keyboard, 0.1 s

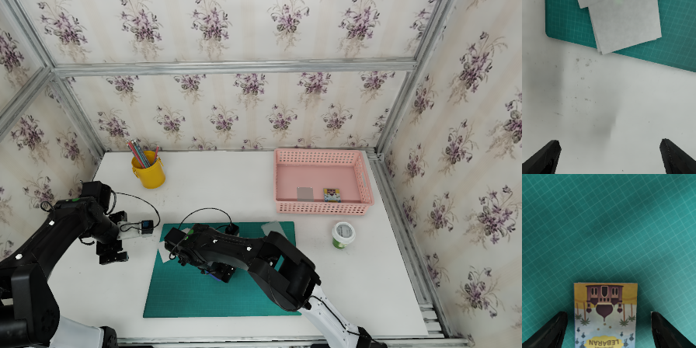R -124 862 367, 19 94 27, 84 -1 -55, 74. L -408 791 398, 4 99 16, 23 15 -96, 86. Camera 881, 0 76 64, 100 0 0

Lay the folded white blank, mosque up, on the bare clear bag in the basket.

-
